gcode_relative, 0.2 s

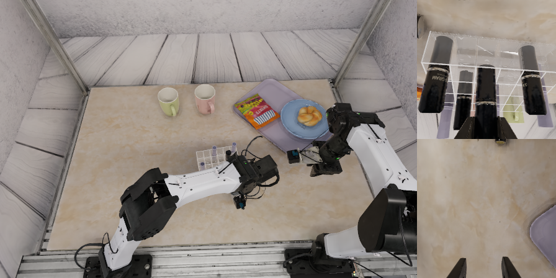R 249 -306 138, -1 16 -99, 100 0 -1, 33. L 283 -36 95, 62 18 -76, -30 95 -1, 20. Camera -83 26 873, 53 -1 -85, -3 -100 -1

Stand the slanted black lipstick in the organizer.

T1 G91 G1 X0.0 Y0.0 Z0.0 A0.0 B0.0 C0.0 S32.9
T2 G91 G1 X-0.4 Y0.2 Z0.6 A0.0 B0.0 C0.0 S7.8
